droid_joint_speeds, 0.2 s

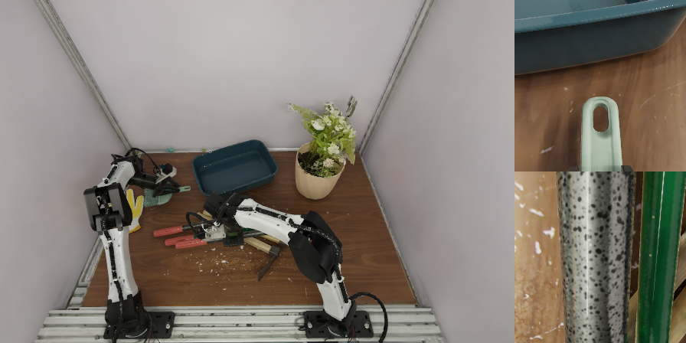R joints 54 115 92 -59 2 -44, 253 29 73, 12 11 -99, 98 11 14, 21. L joints 13 147 124 -73 54 94, 493 284 49, 14 -80 -58, -98 -19 3, 22. Camera -127 -70 883, 65 1 -76, 0 -100 -1

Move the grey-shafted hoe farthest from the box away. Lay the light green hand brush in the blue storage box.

[0.03, 0.05, 0.61, -0.58, 0.08, 0.20, 1.00, 0.04, -0.28, -0.05, -0.05, -0.01, -0.18, 1.00]
